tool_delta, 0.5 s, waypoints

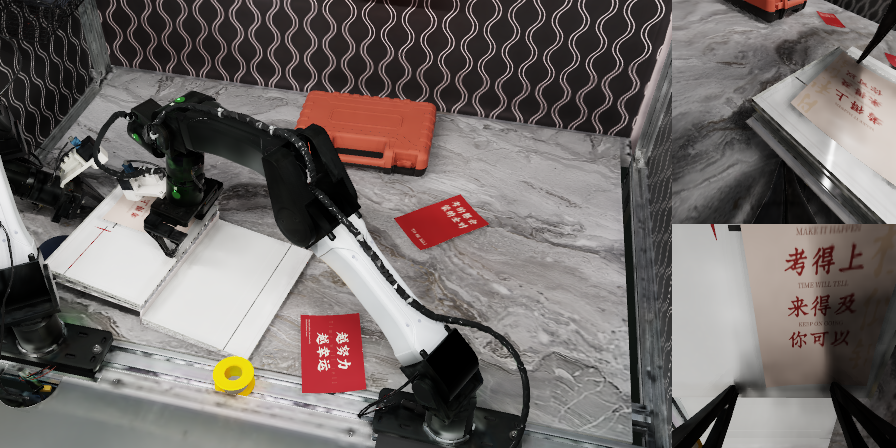R -252 872 883, -15 99 5, 37 1 93, 93. L -412 914 985, 81 57 14, 30 -20 -93, 0. Camera 938, 0 70 72, 100 0 0

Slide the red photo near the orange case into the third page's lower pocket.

R468524445494514529501 L500500500
